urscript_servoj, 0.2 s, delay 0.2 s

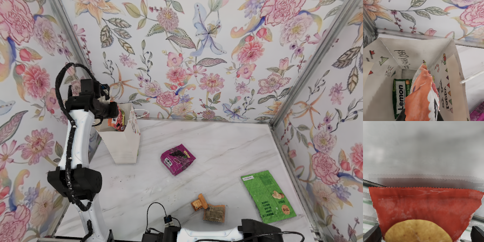R joints 86 113 77 -57 0 64, 21 41 21, -1 -4 -100, 38 -93 4, 92. L joints 10 119 138 -70 9 0, 506 370 298, 65 -4 -76, 8 -99 12, 26. Camera -44 23 834, 69 3 -72, 5 -100 0
servoj([1.5038, 1.9650, 1.3484, -0.9961, 0.0016, 1.1138]) # right
rq_move(5) # right
servoj([0.1803, 2.0838, 2.4143, -1.2161, 0.1589, 0.0036]) # left
rq_move(184) # left

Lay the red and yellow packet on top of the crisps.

servoj([1.4989, 1.9633, 1.3462, -0.9628, -0.0007, 1.1088]) # right
rq_move(30) # right
servoj([0.1933, 2.1941, 2.3988, -1.2750, 0.2195, -0.0016]) # left
rq_move(191) # left
